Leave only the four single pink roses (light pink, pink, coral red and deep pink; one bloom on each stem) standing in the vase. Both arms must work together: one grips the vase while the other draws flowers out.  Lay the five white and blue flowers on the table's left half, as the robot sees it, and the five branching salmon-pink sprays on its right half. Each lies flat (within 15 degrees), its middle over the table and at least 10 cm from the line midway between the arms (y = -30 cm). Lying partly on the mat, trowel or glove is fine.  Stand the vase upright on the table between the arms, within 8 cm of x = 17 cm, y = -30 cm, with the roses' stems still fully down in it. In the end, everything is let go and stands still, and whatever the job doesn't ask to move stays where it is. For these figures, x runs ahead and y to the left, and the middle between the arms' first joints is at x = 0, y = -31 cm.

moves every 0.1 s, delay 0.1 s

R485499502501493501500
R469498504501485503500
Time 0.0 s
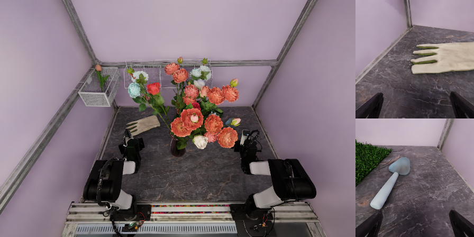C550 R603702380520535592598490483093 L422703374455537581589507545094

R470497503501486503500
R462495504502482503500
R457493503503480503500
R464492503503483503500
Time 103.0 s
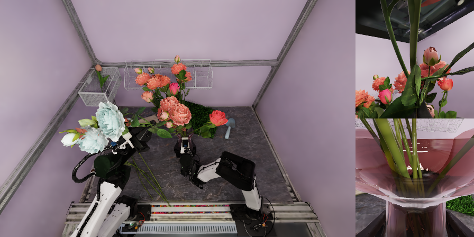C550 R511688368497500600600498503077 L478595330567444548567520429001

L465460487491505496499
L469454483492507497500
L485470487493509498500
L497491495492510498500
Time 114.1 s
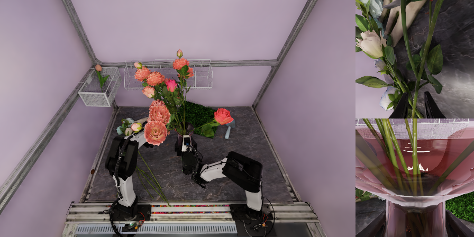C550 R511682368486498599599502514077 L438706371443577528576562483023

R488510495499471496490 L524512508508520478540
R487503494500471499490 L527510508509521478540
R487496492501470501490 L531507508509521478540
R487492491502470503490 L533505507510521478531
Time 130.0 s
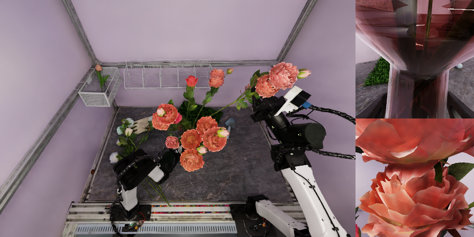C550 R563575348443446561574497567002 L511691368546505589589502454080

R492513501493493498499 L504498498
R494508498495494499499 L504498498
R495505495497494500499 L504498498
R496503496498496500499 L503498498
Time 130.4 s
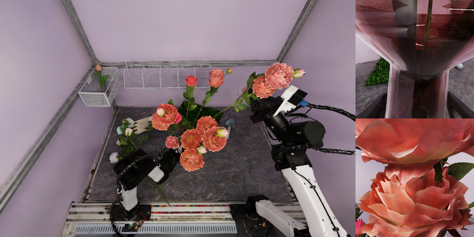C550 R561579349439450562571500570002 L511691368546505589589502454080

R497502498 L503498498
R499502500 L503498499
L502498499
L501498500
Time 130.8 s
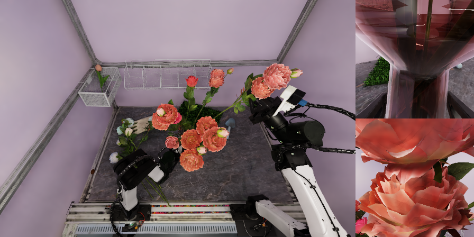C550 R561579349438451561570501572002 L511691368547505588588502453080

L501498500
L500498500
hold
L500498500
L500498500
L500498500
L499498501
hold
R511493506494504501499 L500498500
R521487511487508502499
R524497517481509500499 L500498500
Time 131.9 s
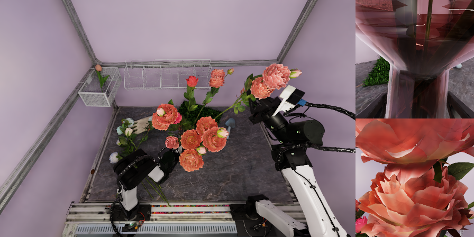C550 R563579351440455565572504569002 L511691368547505588588502453080

R520512519478509499499 L499498501
R511524519480505498499 L500498501
R508533520480504497499
R509535521482504496499 L500498500
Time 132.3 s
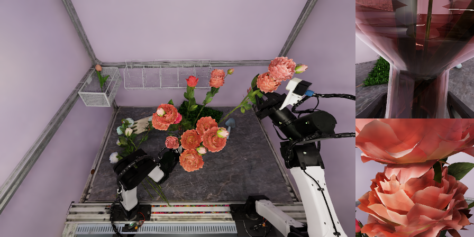C550 R568583356444469577577516562002 L511691368547505588588502453080

R509532518484504495499 L500498500
R509532517485504495499
R509533517485503494499
R510532516486503494499 L499498501
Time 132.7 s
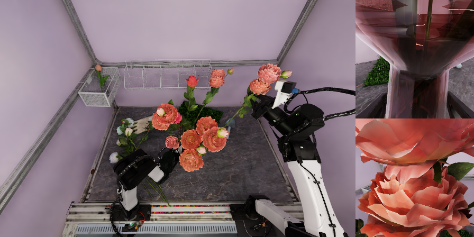C550 R572597365448488584581525553002 L511691368547505588588502453080

R511532514487503494499 L500498501
R511531514487503494499 L500498500
R512532514487503494499
R508520509492502495499 L500498500
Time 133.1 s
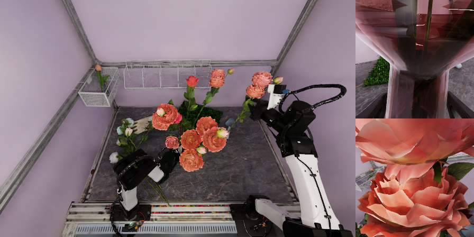C550 R576610371452506587584530545002 L511691368547505588588502453080

R509520509492502495499 L500498500
R511521509492502495499
R514527513490503494499
R511519510492502495499 L500498500
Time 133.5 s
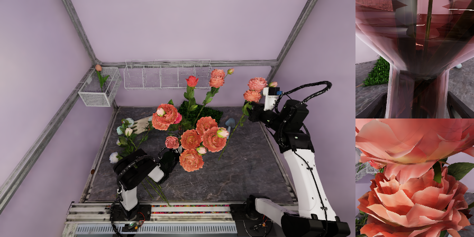C550 R579621375455519587587533538002 L511691368547505588588502453080

R511520509492502496499
R513520508491502495499
R516524511490503495499
R512517509493502496499
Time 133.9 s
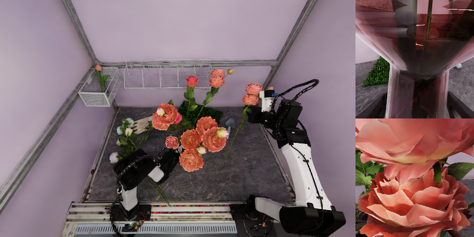C550 R584632378459533585589534530002 L511691368547505588588502453080

R512519508492502496499
R514520507491502496499
R517527510489503495499
R513518508493502496499
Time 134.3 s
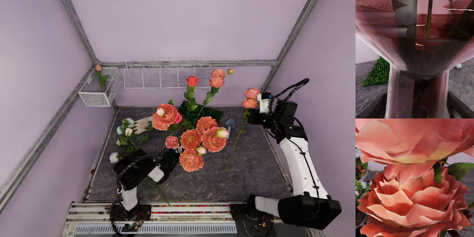C550 R588642381463545581591535522002 L511691368547505588588502453080

R513519506492502496499
R515519506491502496499
R519526508489503496499
R520532509487503495499
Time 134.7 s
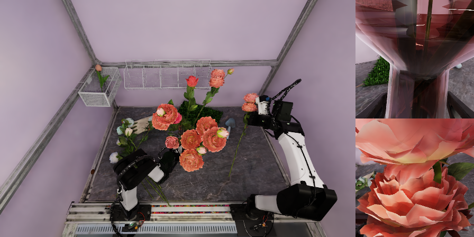C550 R593652383467556576593535514002 L511691368547505588588502453080

R520533507486503495499
R520531506486502495499
R521530505487502495499
R521531504486502495499
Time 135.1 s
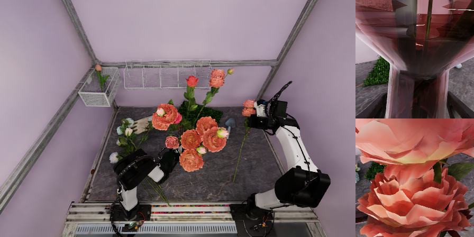C550 R599666385473570566594533503002 L511691368547505588588502453080

R520531503486502495499
R521531502486502495499
R521532500486502495499
R521532500486502495499
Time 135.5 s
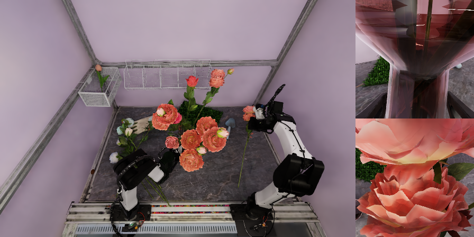C550 R606679385479582553596529494002 L511691368547505588588502453080

R521533499485502495499
R521534499485502495499
R521533498485502495499
R520534496485501495499
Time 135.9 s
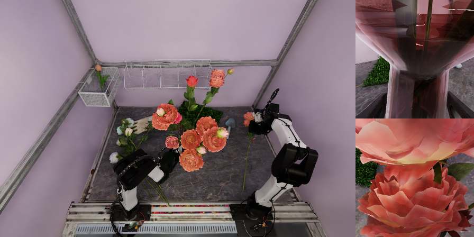C550 R612692384484591539596523487002 L511691368547505588588502453080

R520535495484501495499
R519533495485501495499
R518534494486501495499
R517534494486501495499
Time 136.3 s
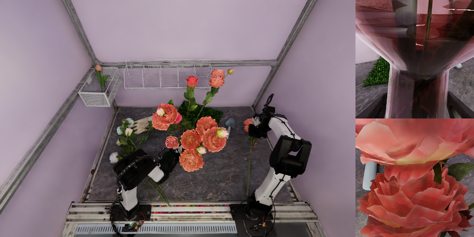C550 R618704383490597524597515481002 L511691368547505588588502453080

R514530495489500496499
R511527497491500497499
R507515498495499498499
R505506500
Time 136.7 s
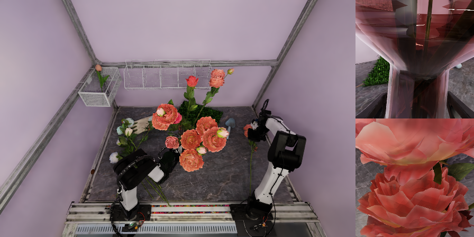C550 R621714380494599513597509479002 L511691368547505588588502453080

R503500502
R502500502
R502500502500499501522
R501499502500499501522
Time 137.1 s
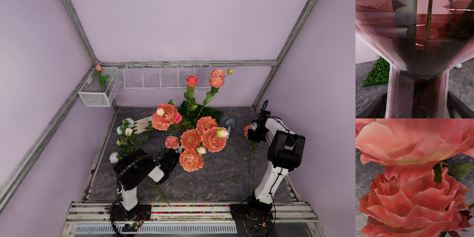C550 R621714380494599513598508480007 L511691368547505588588502453080

R500499501500500501516
R498500500
R498501499
R498501499
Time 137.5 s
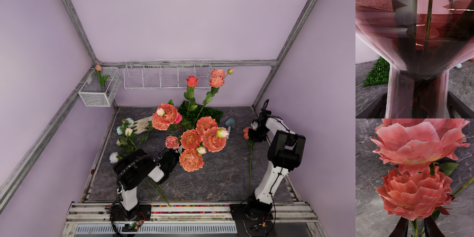C550 R622714381495599514598508480023 L511691368547505588588502453080

R498491497
R499480496
R501465495
R502453493
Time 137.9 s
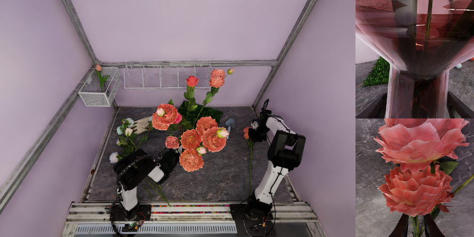C550 R622711381494599512597509480023 L511691368547505588588502453080

R501461493
R499473492
R497484491
R497489493
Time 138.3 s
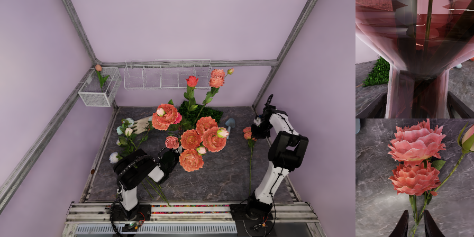C550 R623704381494599512597509479023 L511691368547505588588502453080

R498489496
R499489497
R499489498
R499493498
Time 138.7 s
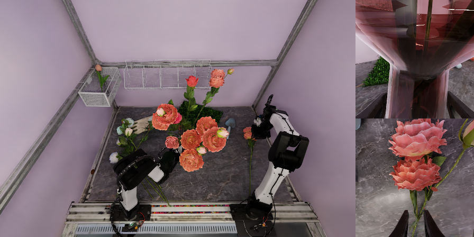C550 R623702380494599513597509479023 L511691368547505588588502453080

R499498499
R500502499
R500504498
R500504498
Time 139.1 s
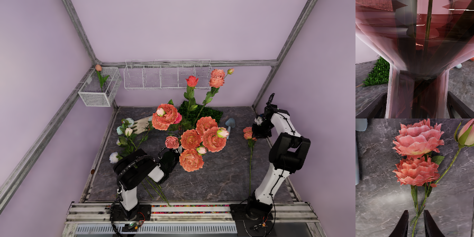C550 R622700380494599514597509480023 L511691368547505588588502453080

R500504499
R500503500
R500502500
R500502500
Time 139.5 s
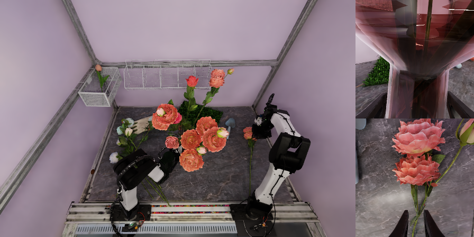C550 R622701379494599513597509480023 L511691368547505588588502453080

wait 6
R487494505506498504500
R474486509513496508500
R462481512519494512500
R455473517524493513500
R462474520522494510500
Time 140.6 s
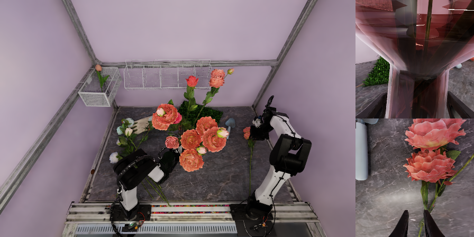C550 R614700378483596521597520484023 L511691368547505588588502453080

R461477520521494510500
R459480518521494511500
R463482514518495510500
R460476514520495511500
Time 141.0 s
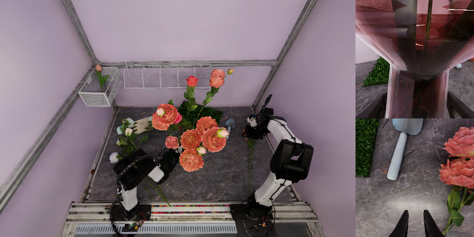C550 R602698380472590533595532494023 L511691368547505588588502453080

R458472515522495512500
R460474512520495511500
R457471512521494512500
R456469513522494513500
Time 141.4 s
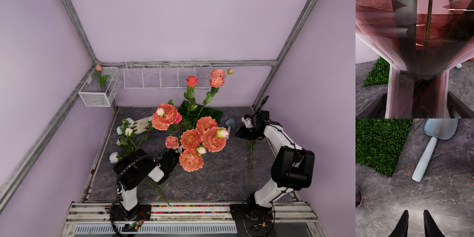C550 R591694381461581544591542504023 L511691368547505588588502453080

R459470511520494512500
R458467512521494513500
R457464514523494513500
R461466512521495512500
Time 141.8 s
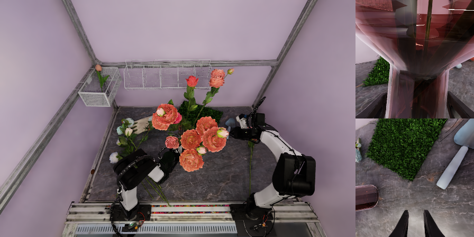C550 R578691381450569552585550515023 L511691368547505588588502453080

R460462512522495513500
R460458514524495515500
R465461512522495513500
R463456512524494514500
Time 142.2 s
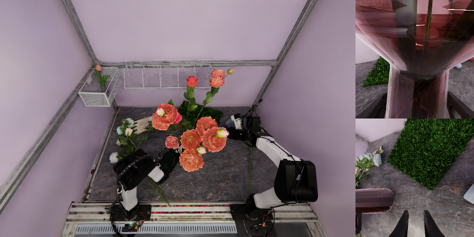C550 R567686381439555557578557527023 L511691368547505588588502453080

R460451512526493515500
R457446508528492517500
R456442505530491519500
R459438501531491519500
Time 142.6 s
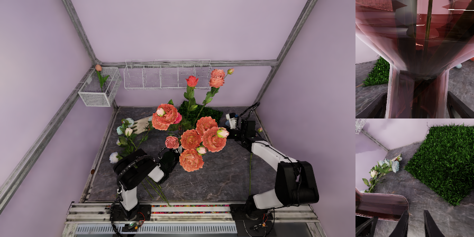C550 R555680382429536561567561542023 L511691368547505588588502453080

R462436497532491519500
R464435492532490519500
R466437487532489519500
R463440485531489519500
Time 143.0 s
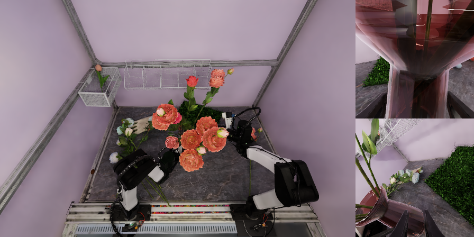C550 R543668380420510559552559562023 L511691368547505588588502453080

R461445483530488518500
R472456487523492514500
R487465491517496510500
R497473495511499507500
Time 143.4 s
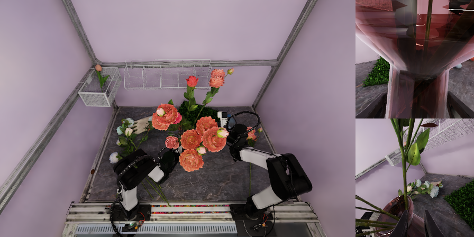C550 R534659377414489550538551577023 L511691368547505588588502453080

R499481497508500504500
R499486498506500503500
R499489499505500503500
R499490499504500502500
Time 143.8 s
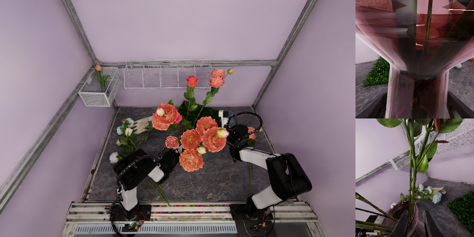C550 R534655376414485549537548579023 L511691368547505588588502453080

R498494499
R498497500
hold
hold
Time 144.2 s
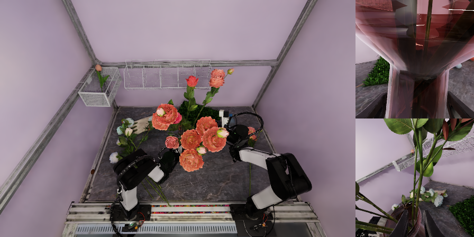C550 R533654376414483548536547581023 L511691368547505588588502453080

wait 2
R491500507500500500509
R482500512500500500509
R477498516500501500505
R479495516
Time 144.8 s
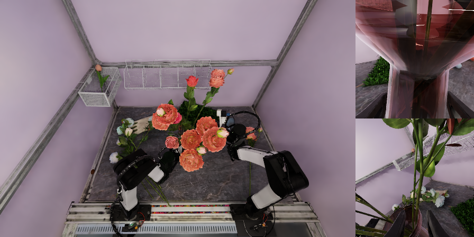C550 R528654378413483547534548581031 L511691368547505588588502453080

R484495515
R486497515
R488500514
R488501513
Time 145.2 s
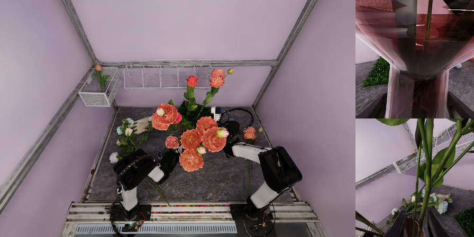C550 R522652381414482547534547581031 L511691368547505588588502453080

R493502509
R497502507
R500502505499502499482
R500502505499502499482
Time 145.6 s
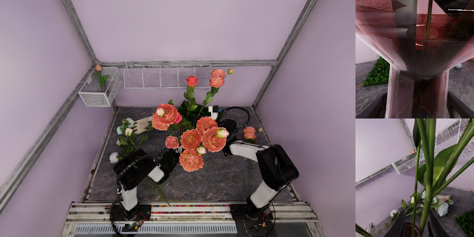C550 R520652382414482548535547581024 L511691368547505588588502453080

R500502504500501499477
R500501504500501499486
R500501503
R500504502
